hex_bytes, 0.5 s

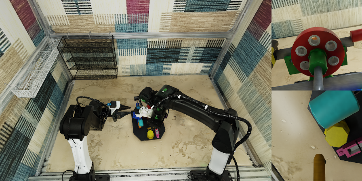R 83 701 362, -12 99 -8, 43 12 89, 15. L -50 722 475, 100 -1 9, 9 19 -98, 26. Camera 872, -1 76 65, 100 1 0

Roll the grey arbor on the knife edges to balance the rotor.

7DCB7550893BB78495FFB8068078038088007F8BA1
